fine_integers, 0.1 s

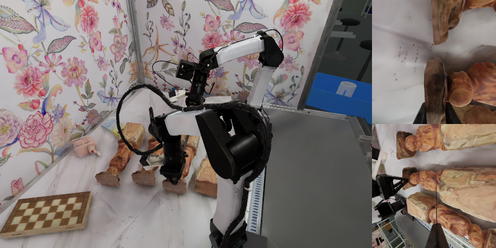R 245 -101 171, 3 63 -78, 1 -78 -63, 1. L 221 145 73, -2 -1 -100, 12 -99 1, 24. Camera 11 595 675, 28 -75 -59, -94 -34 -1
24477,-10104,17075,-24586,-23,-354,134,22119,14488,7320,31296,1926,-250,2385

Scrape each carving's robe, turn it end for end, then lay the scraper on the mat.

23046,-12285,18043,-24545,324,-1168,0,22109,14494,7310,31276,1954,-231,0
